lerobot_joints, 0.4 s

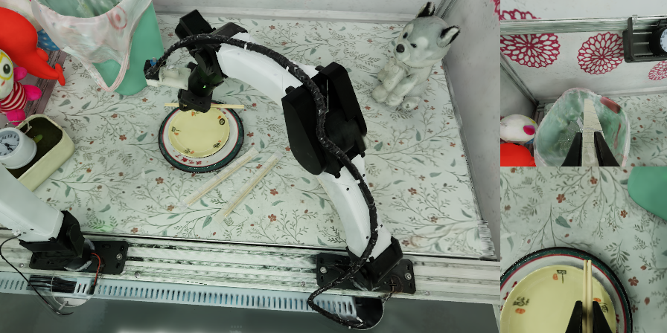R joints 43 132 114 -50 -24 -41, 348 113 94, 1 54 -84, 100 -2 1, 8. L joints 6 99 124 -52 10 5, 469 320 433, 89 -10 -45, -11 -99 0, 13. Camera -98 -76 717, 43 3 -90, 6 -100 -1
{"right_j1.pos": 43.1, "right_j2.pos": 132.1, "right_j3.pos": 114.2, "right_j4.pos": -50.2, "right_j5.pos": -23.6, "right_j6.pos": -40.7, "right_grip.pos": 8, "left_j1.pos": 5.6, "left_j2.pos": 99.2, "left_j3.pos": 123.6, "left_j4.pos": -52.2, "left_j5.pos": 10.3, "left_j6.pos": 5.1, "left_grip.pos": 14}

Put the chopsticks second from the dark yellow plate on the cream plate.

{"right_j1.pos": 43.2, "right_j2.pos": 132.4, "right_j3.pos": 113.7, "right_j4.pos": -49.0, "right_j5.pos": -24.8, "right_j6.pos": -40.5, "right_grip.pos": 0, "left_j1.pos": 4.2, "left_j2.pos": 107.6, "left_j3.pos": 134.7, "left_j4.pos": -63.9, "left_j5.pos": 5.7, "left_j6.pos": 3.6, "left_grip.pos": 0}
